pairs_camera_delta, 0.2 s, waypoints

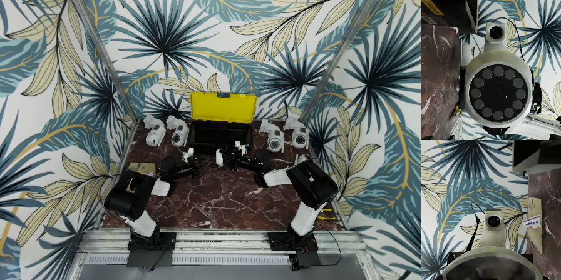R 56 76 845, -94 -27 22, 0 63 78, 62. L -13 111 823, 94 -26 22, 0 -64 -77, 79. Camera 884, 0 -62 -79

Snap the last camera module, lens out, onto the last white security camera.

R: grip=-11 | L: position x=+14 y=-15 z=+6 rotation rx=+0.6 ry=-0.9 rz=-1.4 grip=+1
